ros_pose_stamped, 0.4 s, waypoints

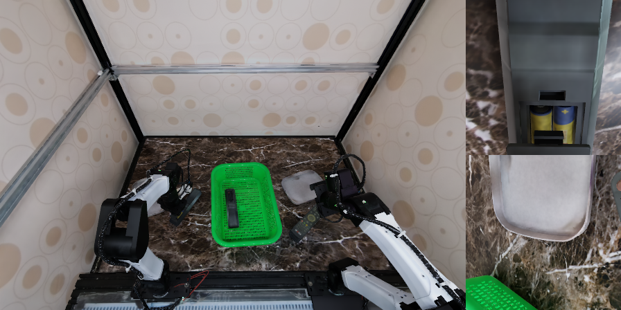R 253 -255 191, 58 4 -81, -77 -29 -57, 72. L 262 290 58, 0 3 -100, -50 -87 -3, 27. Camera -129 65 881, 65 -1 -76, -1 -100 1
right_pose: {position: {x: 0.2532, y: -0.2554, z: 0.1907}, orientation: {x: -0.769, y: 0.562, z: -0.236, w: 0.196}}
right_gripper: {position: 0.0721}
left_pose: {position: {x: 0.2618, y: 0.2904, z: 0.0575}, orientation: {x: -0.966, y: 0.259, z: 0.006, w: 0.015}}
left_gripper: {position: 0.0271}

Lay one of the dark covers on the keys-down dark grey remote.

right_pose: {position: {x: 0.2539, y: -0.2547, z: 0.1913}, orientation: {x: -0.771, y: 0.560, z: -0.236, w: 0.192}}
right_gripper: {position: 0.0720}
left_pose: {position: {x: 0.2618, y: 0.2904, z: 0.0375}, orientation: {x: -0.966, y: 0.255, z: 0.034, w: 0.007}}
left_gripper: {position: 0.0222}
